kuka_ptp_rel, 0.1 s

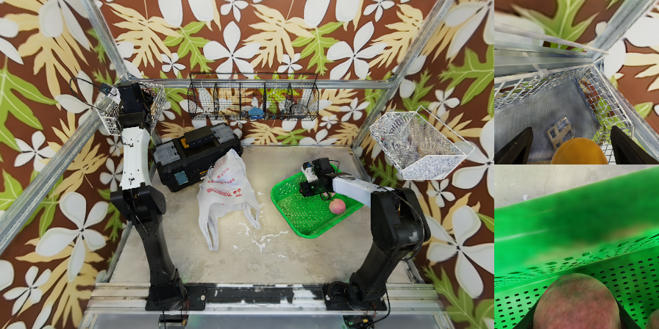R joints 10 108 67 -23 -2 -5, 421 -224 35, 41 12 -91, 27 -96 0, 54. L joints 13 133 150 -32 -20 -42, 608 506 392, 81 54 -23, 56 -59 58, 76. Camera -50 65 802, 63 0 -77, 0 -100 0

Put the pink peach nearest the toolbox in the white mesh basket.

R: GRIP(12.7)
L: GRIP(75.9)
